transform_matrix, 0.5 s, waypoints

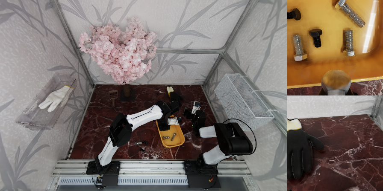R 385 -326 103, 93 -17 -34, -17 -99 2, 92. L 221 -80 122, -2 -15 -99, -99 -10 3, 15. Camera -115 61 880, 63 -1 -77, 0 -100 1
right matrix: 0.335 -0.168 0.927 0.385 -0.037 -0.986 -0.165 -0.326 0.942 0.021 -0.336 0.103; gripper: 0.092
left matrix: 0.106 -0.994 -0.016 0.221 -0.984 -0.102 -0.148 -0.080 0.146 0.031 -0.989 0.122; gripper: 0.015

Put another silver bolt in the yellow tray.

right matrix: 0.335 -0.169 0.927 0.385 -0.037 -0.985 -0.166 -0.326 0.942 0.022 -0.336 0.103
left matrix: 0.178 -0.984 0.017 0.227 -0.974 -0.178 -0.138 -0.106 0.139 0.008 -0.990 0.066; gripper: 0.000
